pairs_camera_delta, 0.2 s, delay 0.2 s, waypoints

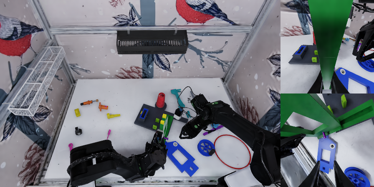R 216 210 808, -46 63 63, 64 -26 72, 34. L 103 221 809, 37 -53 76, 93 25 -28, 16. Camera 876, 0 -65 -76

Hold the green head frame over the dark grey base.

R: position x=+0 y=+0 z=-1 rotation rx=+0.2 ry=+0.2 rz=-0.2 | L: position x=-1 y=+9 z=+13 rotation rx=-1.1 ry=-1.8 rz=+3.2 grip=-16
